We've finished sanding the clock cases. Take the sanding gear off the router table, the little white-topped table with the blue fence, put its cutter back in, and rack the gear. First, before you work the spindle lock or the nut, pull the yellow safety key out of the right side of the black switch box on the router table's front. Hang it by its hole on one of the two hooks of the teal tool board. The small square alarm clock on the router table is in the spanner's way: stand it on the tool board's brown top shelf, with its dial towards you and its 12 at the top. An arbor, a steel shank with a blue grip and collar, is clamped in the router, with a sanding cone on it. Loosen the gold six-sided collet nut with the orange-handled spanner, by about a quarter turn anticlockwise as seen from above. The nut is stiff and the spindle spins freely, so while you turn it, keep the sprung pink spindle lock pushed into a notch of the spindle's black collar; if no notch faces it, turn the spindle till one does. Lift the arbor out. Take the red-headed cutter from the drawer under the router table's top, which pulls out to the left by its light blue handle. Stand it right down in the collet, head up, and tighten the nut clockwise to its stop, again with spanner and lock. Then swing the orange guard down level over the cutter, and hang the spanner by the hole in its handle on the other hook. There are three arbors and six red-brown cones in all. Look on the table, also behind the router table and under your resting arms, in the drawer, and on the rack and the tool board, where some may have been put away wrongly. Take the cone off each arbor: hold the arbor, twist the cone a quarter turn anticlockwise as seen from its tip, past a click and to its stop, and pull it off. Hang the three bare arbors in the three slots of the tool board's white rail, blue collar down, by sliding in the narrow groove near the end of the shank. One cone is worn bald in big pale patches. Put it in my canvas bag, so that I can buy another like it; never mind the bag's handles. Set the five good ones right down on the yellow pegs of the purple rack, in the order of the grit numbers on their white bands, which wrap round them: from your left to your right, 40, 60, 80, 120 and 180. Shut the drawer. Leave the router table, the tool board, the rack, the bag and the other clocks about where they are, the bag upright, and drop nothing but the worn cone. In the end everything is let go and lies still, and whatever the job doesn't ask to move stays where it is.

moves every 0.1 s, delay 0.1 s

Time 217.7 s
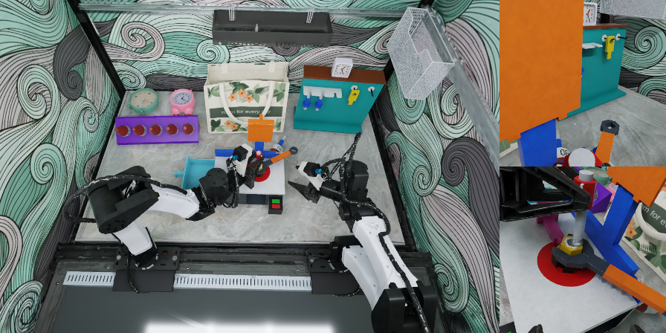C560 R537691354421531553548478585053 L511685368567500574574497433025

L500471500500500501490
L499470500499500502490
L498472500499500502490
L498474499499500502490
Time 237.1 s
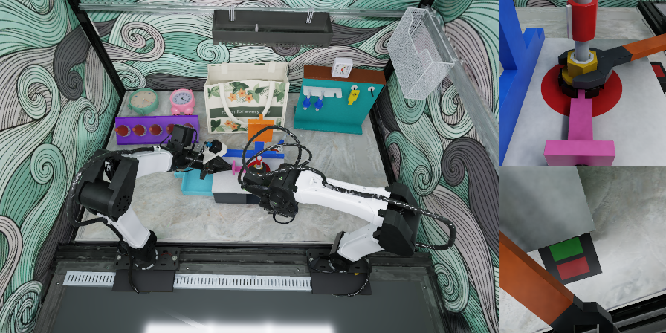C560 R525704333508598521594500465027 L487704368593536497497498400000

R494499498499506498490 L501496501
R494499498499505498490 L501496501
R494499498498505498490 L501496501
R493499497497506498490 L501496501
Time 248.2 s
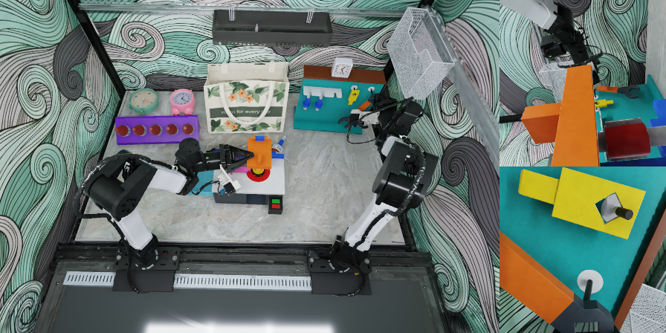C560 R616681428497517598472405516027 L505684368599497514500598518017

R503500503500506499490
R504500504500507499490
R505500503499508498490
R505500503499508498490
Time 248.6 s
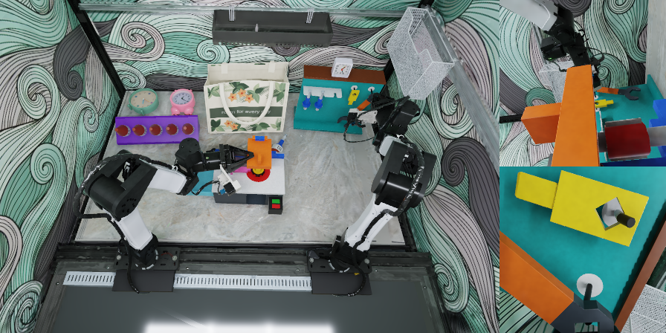C560 R615681429501517598471406517027 L505684368599497514500598518017

R505502504499508499490
R505503505498507499490
R506505506498505500490
R506506508498503501490
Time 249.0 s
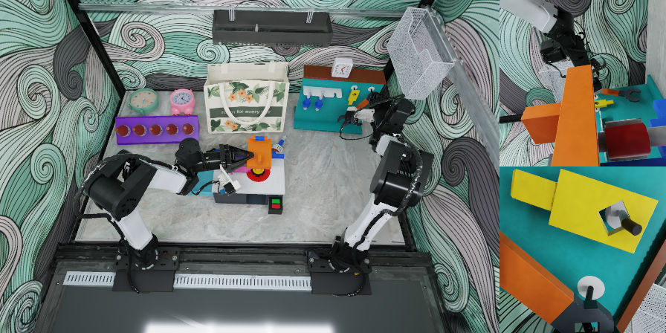C560 R615681430507518598471406519027 L505684368599497514500598518017

R506507509497502501490
R505505511498502501490
R504506512
R504505511
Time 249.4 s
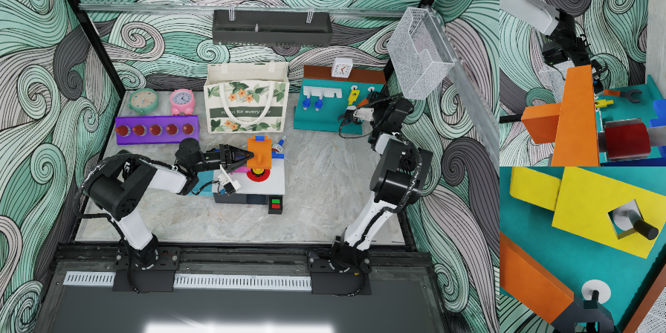C560 R616683432508518598471406520027 L505684368599497514500598518017

R504501509499501500490
R504498506500501500490
R504497505
R504498504
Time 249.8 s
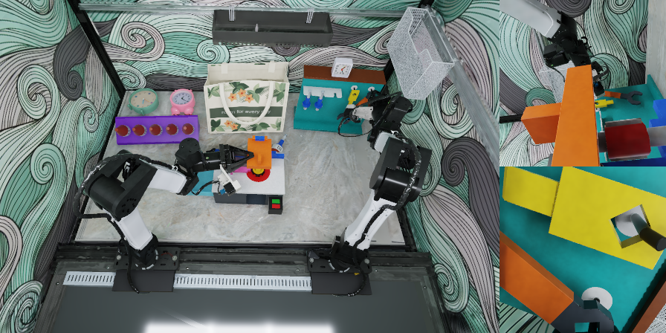C560 R616683434509518598471406520027 L505684368599497514500598518017

R504498504
R504498504
R504498504
R504498504
R504498504
R503498502
R502499501
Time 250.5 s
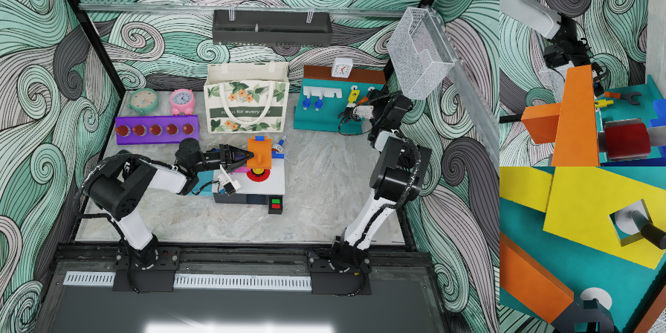C560 R616682435509518598471406520027 L505684368599497514500598518017

hold
hold
hold
hold
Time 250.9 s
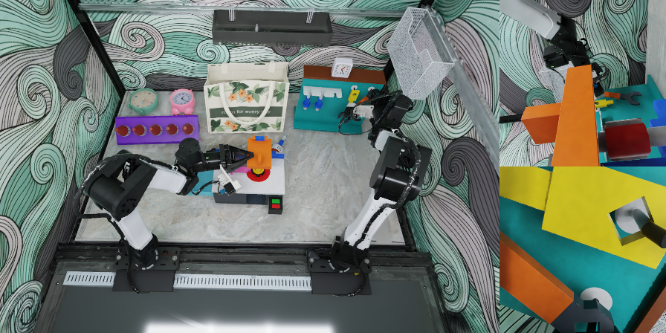C560 R616682435509518598471406520027 L505684368599497514500598518017

R500499500501500500524 L494496498491500501507
R500500500501500500524 L489491495482501502507
R501500500501500500521 L476496494479501503505
L466508494479501505500
R500502500 L457520498481499507500
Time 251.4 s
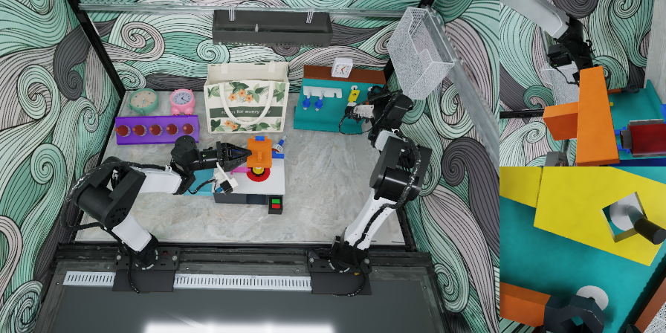C560 R617682435510517598471406519050 L501680366599498514501600509023

R500503499 L456526500481497510500
R498500487500498499500 L458530498477494512500
R497496474 L458532498474492513500
R493498464500497499500 L456533501471487514506
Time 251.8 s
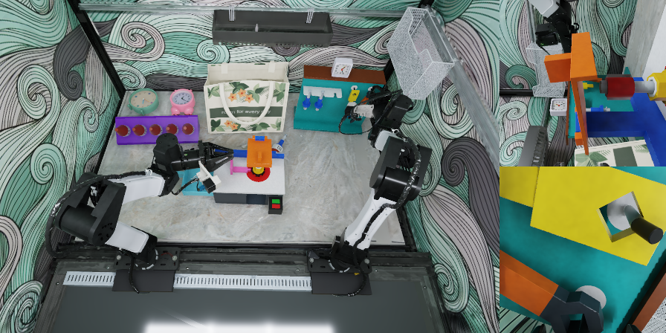C560 R616682434509517598471406519050 L487682367597506521495600495024

R493493459501498497500 L453534506470484514506
R493488466502498496500 L450538503467482514506
R493490473502498496500 L449539501466480514500
R495494488501499498500 L447539498464479514506
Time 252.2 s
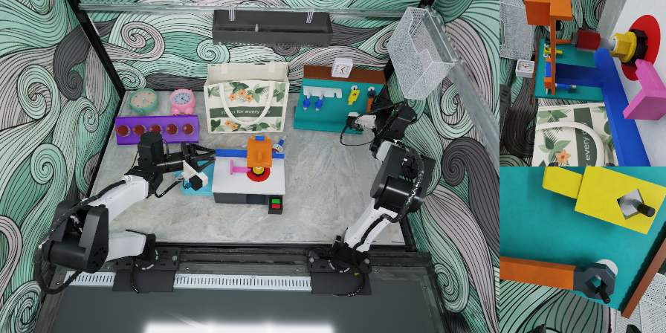C560 R616683424509518598471406520050 L472687369591523535487595471031

R496499498500500499500 L446539494463478514500
R497499500 L443542491459477514506
L442544487455477514500
R499499499 L441544483452478514507
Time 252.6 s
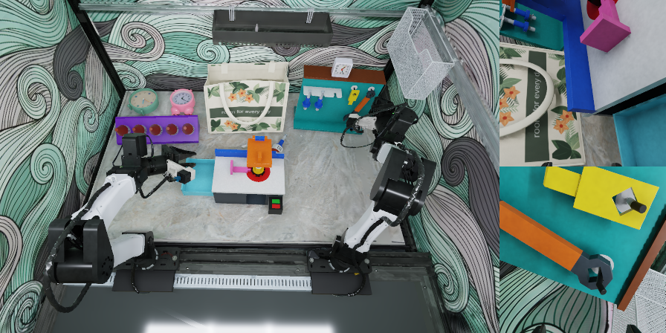C560 R616683423509518598471406520050 L455695370577545545488579440038

R498499499 L441544480450479513505
L446545478448484511500
R498499499 L451545478447489508500
R498499499 L471544482452498504500
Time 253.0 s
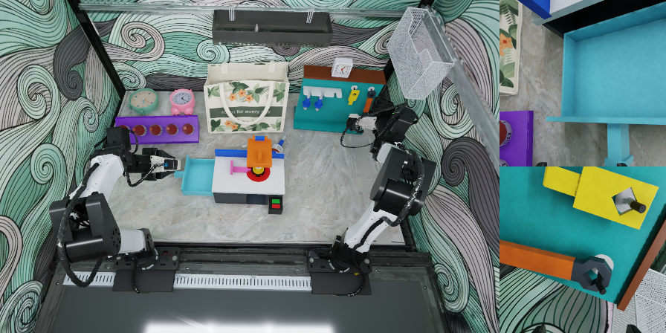C560 R616682423509518598471406520050 L436705371560572536499546411044

R498499499 L488541485457505500500
R498499499 L510530486466507495500
L525520489473506491500
L536508486484503492500
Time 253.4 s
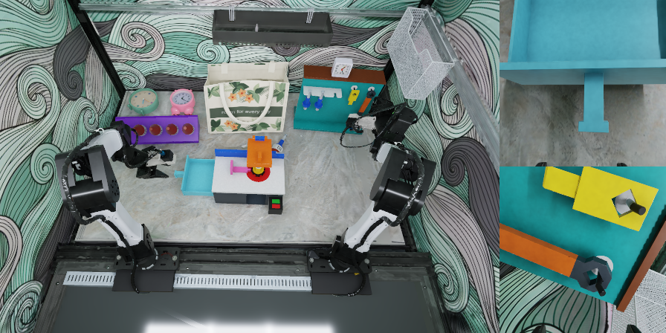C560 R616682423509518598471406520050 L431717372559580507497511401044

L541501486491500494500
L538497486494497494500
L533496489495496495500
L532496493495495495500
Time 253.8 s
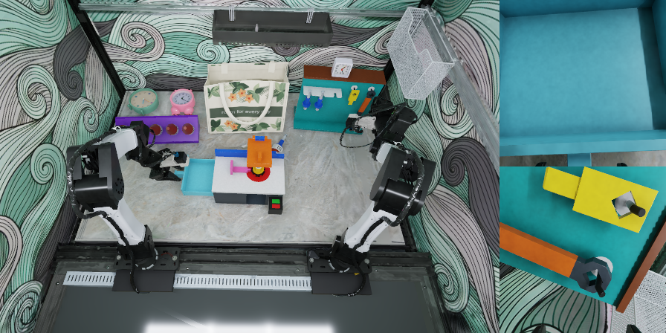C560 R615682423509518598470407520050 L442719370560580499492505400044

L535498494494495495500
L541499492494496495500
L543499491495496495500
L543500491495496496500
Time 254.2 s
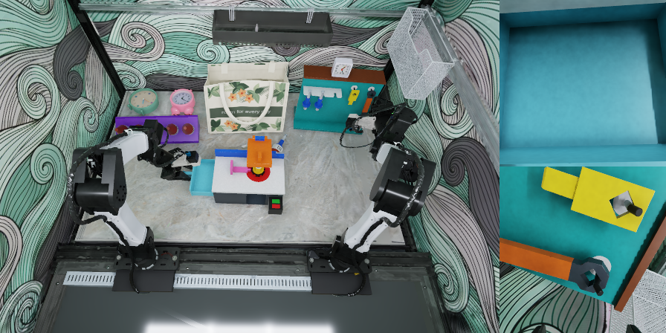C560 R615682423509518598470407520050 L452718370560580500493505400044

L542501491495496497500
L534502491495496498500
L527503491494496498500
L519504492494497499500
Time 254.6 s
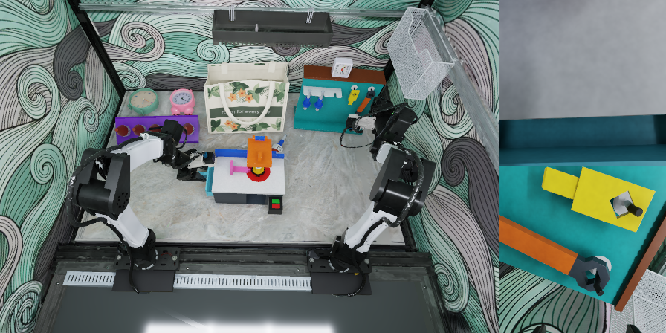C560 R615682422509518598470407520050 L465718369561579500493506400044

L516506493493497499500
L514506494494498499500
L514506495494499499500
L511503497495499497500
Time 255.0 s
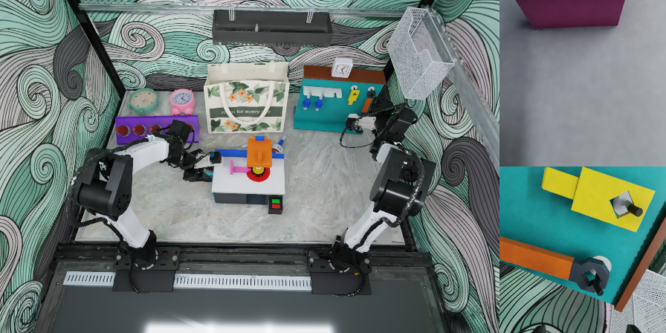C560 R615682422509518598470407520050 L470718369561579501495504400044

L508500499495499496500
L506500499495500496500
L506500499495500496500
L506501498495500496500
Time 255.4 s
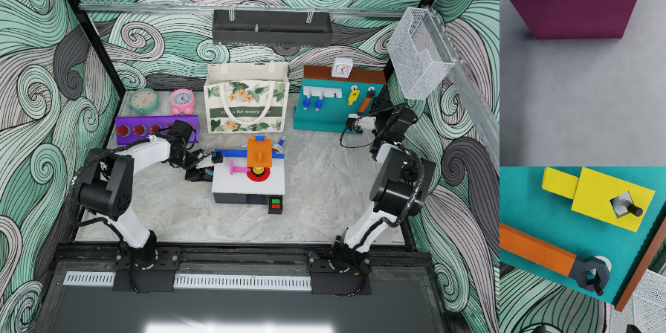C560 R615682422509518598470407520050 L471718369561579501496504400044

L506501498496500496500
L506501498496501496500
L506501498496501496500
L505500498496501496500
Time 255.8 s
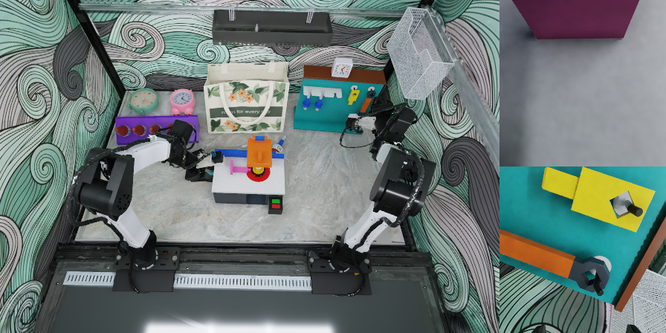C560 R615682422509518598470407520050 L471719369561579500497503400044

L505499498497501496500
L505497498498501496500
L505497498498501496500
L505497497498501496500
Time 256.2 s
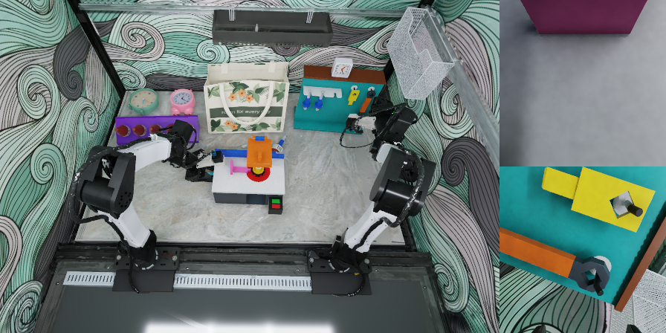C560 R615682422509518598470407520050 L471719370561579499497501400044

L505497497499501496500
L505497498499501497500
L505497498499501497500
R490507493496500513500 L496485493499503497500
R480514486492501526500 L486474488498504497500
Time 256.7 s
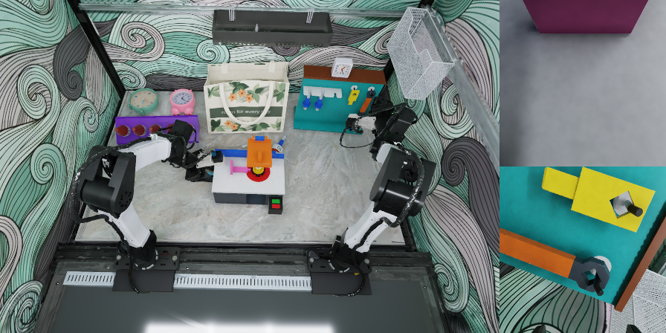C560 R615682422509518598471406520050 L471719369562579499497501400044

R464518482487502543500 L477466489499504498500
R452520482483504555500 L469461491501503500500
R446518485481507563500 L465461494509504506500
R445517486478510566500 L466464494516505512500
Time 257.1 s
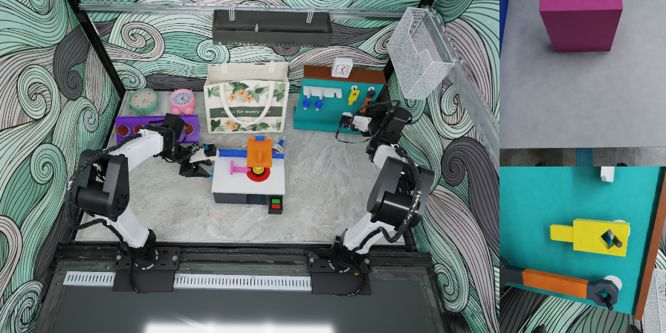C560 R605684417502531595506405530050 L467709370567574499495503400044

R446519485474515567494 L481452491527511513509
R447517484471519566494 L491441492536515514509
R446522482466524564494 L501430497543517513513
R446530481461527562500 L504427501547516512508
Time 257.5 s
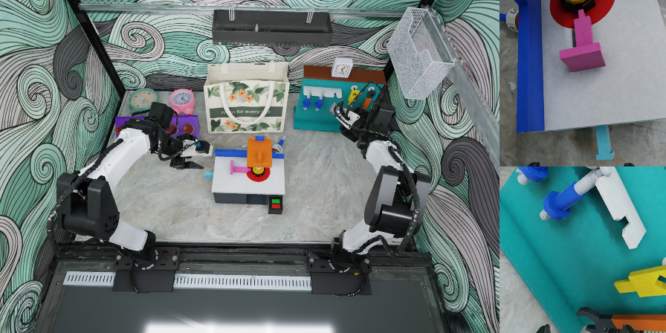C560 R586689412487551585560436547044 L466690369566574513484531406054

R446530479458531558500 L504429503546513512512
R446528477456534554500 L503430504546511511508
R445529477453537549500 L504429506545508509505
R445529476451540545500 L504429508544506508500
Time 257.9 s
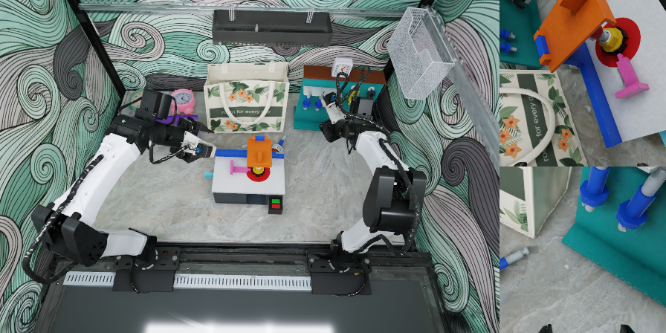C560 R567694407474569567591495541042 L473665368569565531466567434068

R448528479450542538500 L502437509538502506500
R451527481450544533500 L500445510533500505500
R460525488456542524500 L496461510525497504500
R468525492462539518500 L494472510519495504500
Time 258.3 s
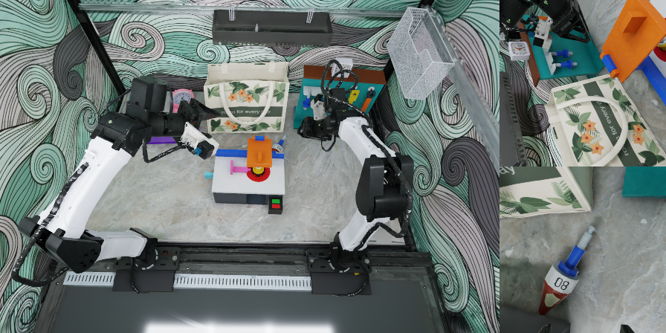C560 R549699402465583543592538500042 L479645367574552542461585465068

R480522498472530511500 L491484510513493504500
R487518503480522507500 L488490511510492504500
R495512503488514504500 L487495511508491504500
R498507503493508502500 L487496511507491504500
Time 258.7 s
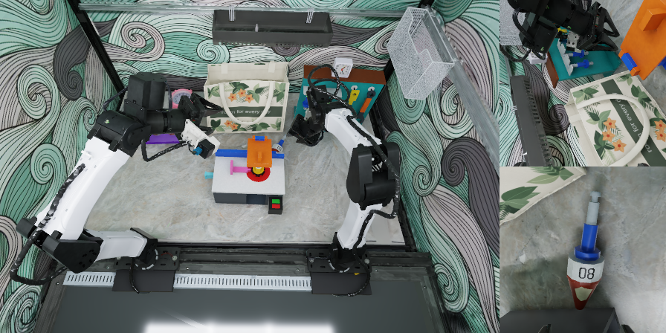C560 R541704401466589530583544465042 L480641367575548545460587473068

R500505501495504501500 L487496511507491504500
R499505502496502500500 L487496510506491504500
R499505503497501500500 L488496509506492504500
R499505503 L489497507505493503500
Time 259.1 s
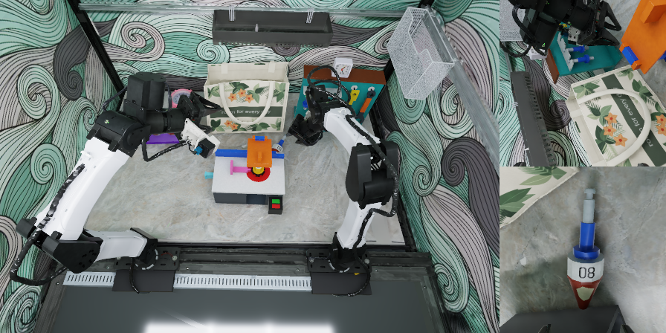C560 R541705401466589529581544460042 L479640368573548548459587474068

R499505502 L492498506503495502500
R500504500 L495500505502496501500
L498501504
L499502502
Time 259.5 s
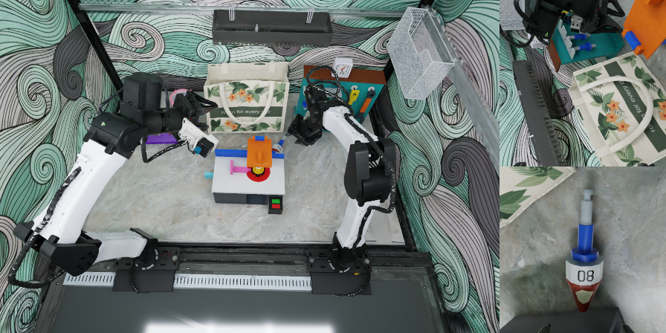C560 R541706401466590527580543459042 L477639369570548553459588475068

L500502501
L500503500
L501503499
L501503499
L501503499
L500503499
L500502499
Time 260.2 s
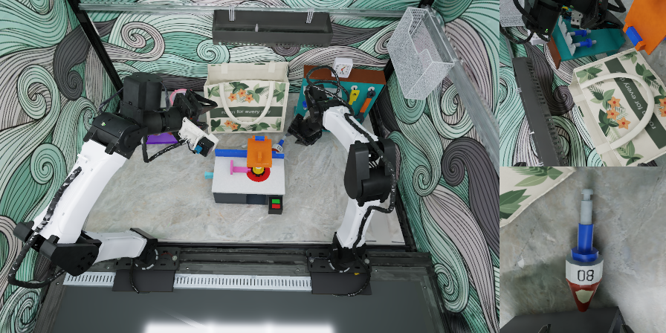C560 R541706401466590527580543458042 L477639370569548554459588476068

hold
hold
hold
R496514509501502500500
R493528517503504500500
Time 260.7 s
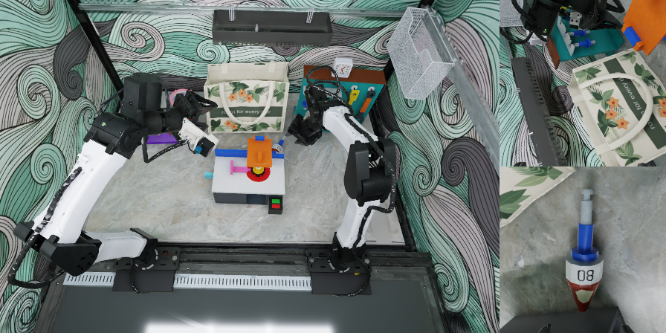C560 R541706402466590527580543458042 L477639370569548554459588475068

R489543524503505500500
R488553526502505500500
R489545528503504500500
R491533529504503501500
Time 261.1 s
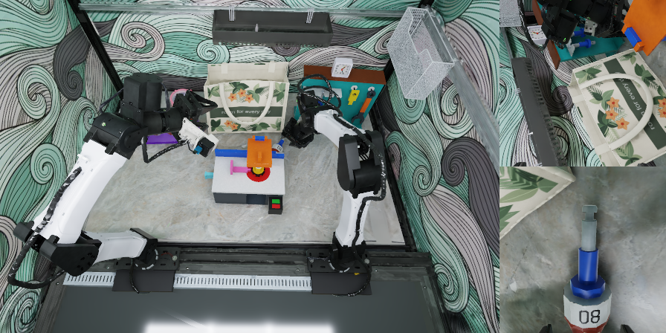C560 R537719407467590528579543456042 L477639369570548554459588475068

R493520525505502501500
R494512523505502501500
R495510519505501500500
R495512514503501500500
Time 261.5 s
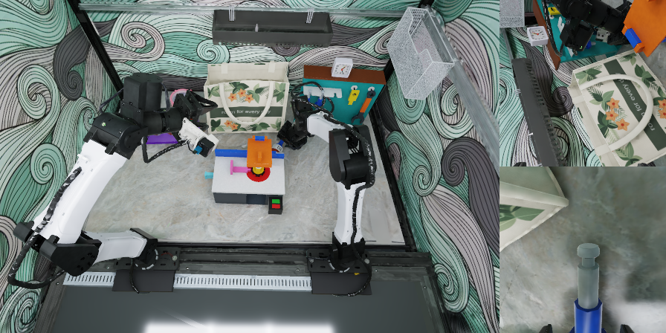C560 R535728413467590529578544455042 L477639369570548553459588475068

R498511506501501499500
R500507501499501499500
R501502500
hold
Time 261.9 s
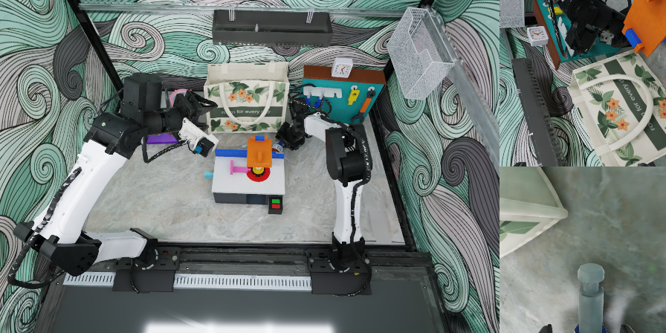C560 R534731414467590529578543455042 L477639369570548553459588475068

hold
hold
R501501500500500499460
R501501500500500500460
R500501500500500500481
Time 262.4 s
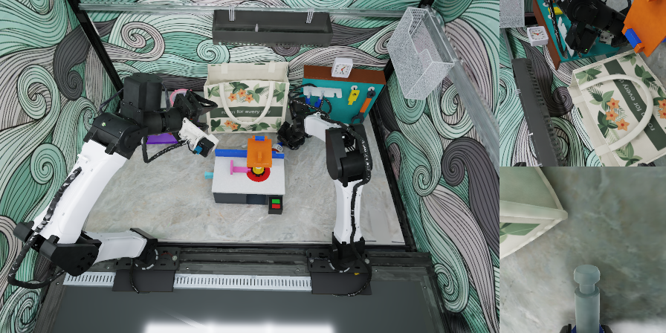C560 R534731415468590529578543454018 L477639369570548553459588475068

R500501500500500500484
R500501500500500500484
R500501500500500500484
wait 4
R506489496500509500490 L504507505498500501500
R513478493500517500490 L508515509496499501500
R519468490500526500490 L512514511497500501500
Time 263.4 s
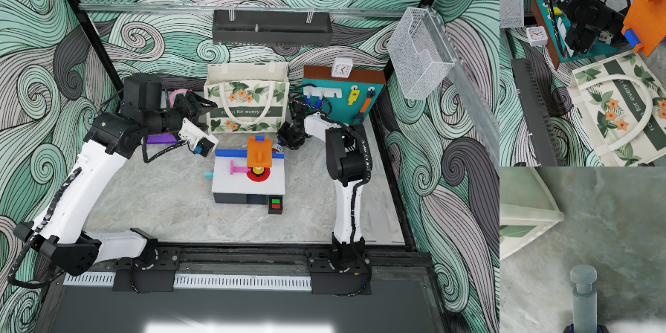C560 R535731414469590529576542451017 L477640369570548553459588475068

R523459489501531500490 L514512512499500500500
R522451494503533502490 L513504510
R520449496503534503490 L510498508504500499500
R510442495505529514490 L507497508504499499500
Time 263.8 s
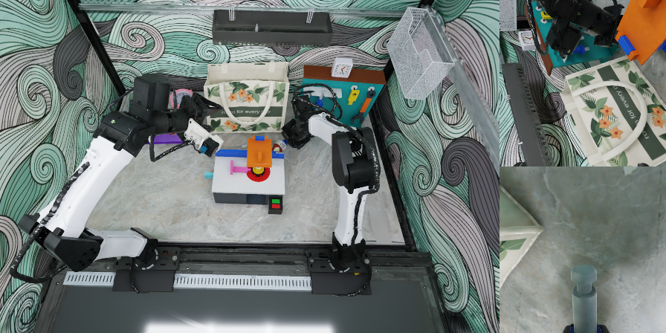C560 R540723413478591536560542432017 L480643371570550551458587472068

R500435494507524525490 L505499508503499500500
R478421490510515534490 L503500508
R460412487512508540490 L503501507
R449410485513500540490 L503501507
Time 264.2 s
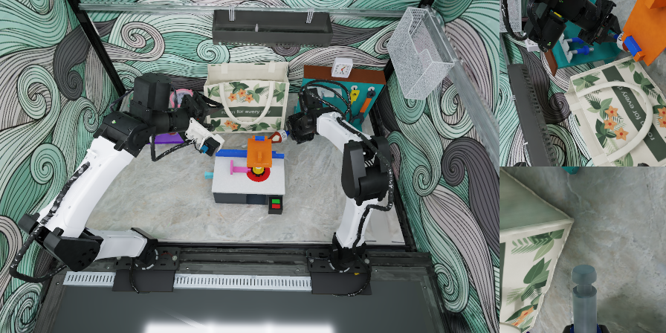C560 R539706411470584546534554423016 L481642371571549551459587474068

R444413482513495539490 L503501507
R441417479514488536490 L502501506
R442420476515484533490 L501500504
R442422472517481529490 L501499502
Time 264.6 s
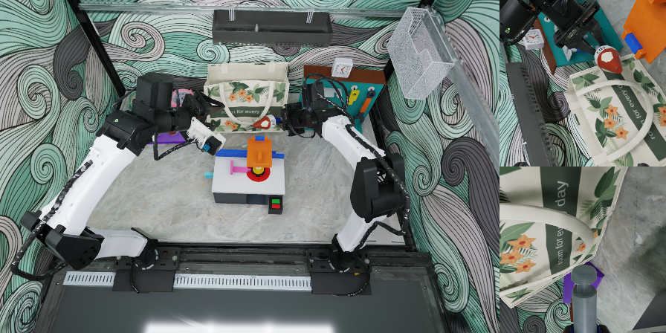C560 R524684406443564552514570430016 L481643372570549552458587474068

R440423469519478527490
R444430469520479523490
R450436471519480520490
R465449478516485515490
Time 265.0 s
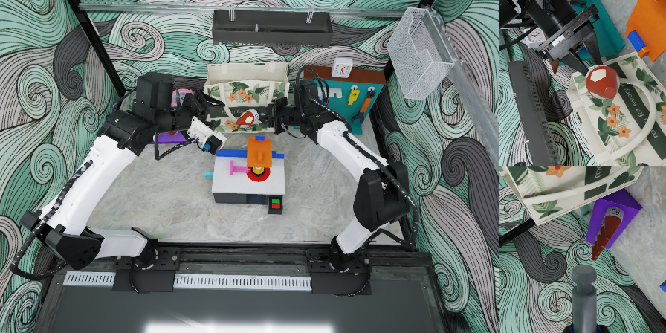C560 R506669398421542545509580440016 L481642373570548553459587475068

R477458483513489511490
R489467489510493508490
R495472492509496506490
R498474493508497505490
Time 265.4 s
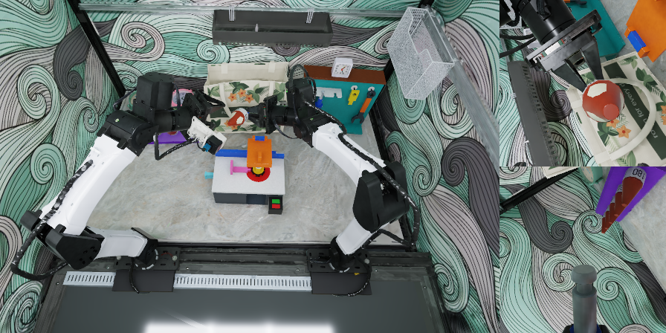C560 R498663394414534539508583445016 L481642373570548553459587475068

R498475494508497505490
R499476494508497505490
R499476494508498505490
R499478494507498504490
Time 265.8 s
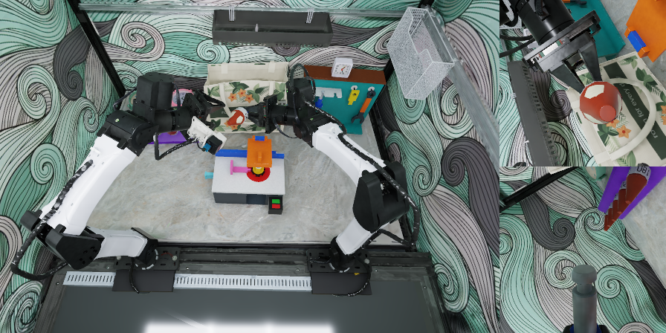C560 R498662394413532539507584447016 L481642373570548553459587475068

R500483494505499503490
R500492496
hold
R500506500
